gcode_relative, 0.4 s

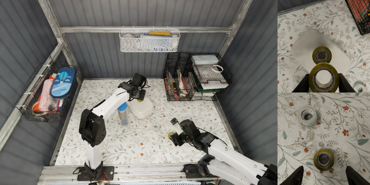R 194 -171 61, 48 31 -82, 56 -83 1, 70. L 427 48 182, 54 -20 -82, -34 -94 0, 47. Camera -133 62 889, 63 -1 -77, -2 -100 0

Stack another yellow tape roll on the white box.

T1 G91 G1 X4.2 Y3.9 Z-17.2 A0.2 B-0.2 C0.0 S70.5
T2 G91 G1 X17.4 Y-5.0 Z-5.4 A0.0 B0.1 C0.0 S3.6
